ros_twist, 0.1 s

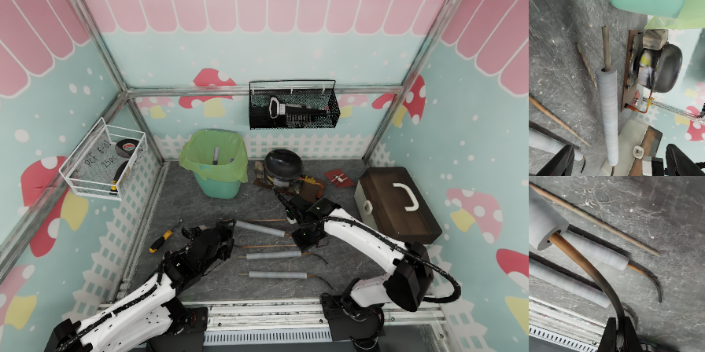R 191 -153 132, 3 3 -100, 43 -90 -1, 5. L 241 106 169, 74 -44 -51, 48 -18 86, 75. Camera -108 29 908, 63 -6 -77, -8 -100 2

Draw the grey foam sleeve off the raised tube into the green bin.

right_twist: {linear: {x: 0.001, y: 0.004, z: 0.001}, angular: {x: -0.02, y: -0.03, z: 0.01}}
right_gripper: {position: 0.000}
left_twist: {linear: {x: 0.000, y: 0.000, z: 0.000}, angular: {x: 0.00, y: 0.00, z: 0.00}}
left_gripper: {position: 0.075}
